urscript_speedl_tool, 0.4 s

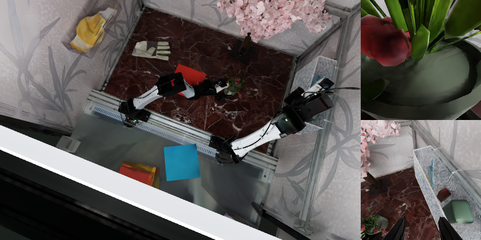R 498 725 259, 57 54 62, 73 0 -68, 42. L 306 1139 440, 98 14 12, 12 -1 -99, 77. Camera 1176, 0 98 21, 100 0 0

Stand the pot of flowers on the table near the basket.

speedl(in_tool([0.000, 0.000, 0.000, 0.00, 0.00, 0.00]), a=5) # right
rq_move(134) # right
speedl(in_tool([-0.002, 0.001, 0.000, -0.01, 0.01, 0.01]), a=5) # left
rq_move(0) # left
